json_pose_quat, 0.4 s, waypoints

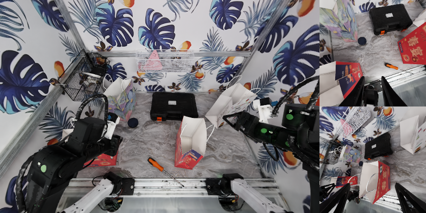R 185 -232 398, 70 40 -59, -5 -80 -59, 94. L 152 245 319, 58 -19 -79, -29 -96 2, 37. Camera -55 58 798, 63 0 -78, 0 -100 0
{"right": {"position": [0.185, -0.232, 0.398], "rotation": [0.281, -0.882, 0.139, -0.352], "gripper": 0.094}, "left": {"position": [0.152, 0.245, 0.319], "rotation": [0.057, 0.936, -0.135, 0.319], "gripper": 0.037}}

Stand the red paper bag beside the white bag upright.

{"left": {"position": [0.125, 0.159, 0.313], "rotation": [0.103, 0.900, -0.288, 0.312], "gripper": 0.042}}
